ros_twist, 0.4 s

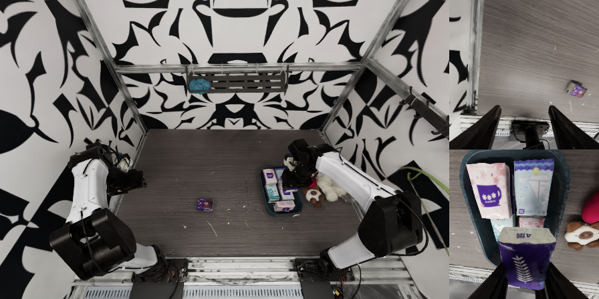R 290 -216 120, 3 8 -100, 7 -99 -8, 41. L 260 422 170, 17 -11 -98, 24 -96 15, 70. Camera -54 65 801, 63 0 -78, 0 -100 0

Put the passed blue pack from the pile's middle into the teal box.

right_twist: {linear: {x: 0.000, y: -0.006, z: -0.008}, angular: {x: -0.05, y: 0.00, z: 0.01}}
right_gripper: {position: 0.031}
left_twist: {linear: {x: -0.010, y: 0.029, z: -0.005}, angular: {x: 0.11, y: 0.03, z: 0.02}}
left_gripper: {position: 0.071}
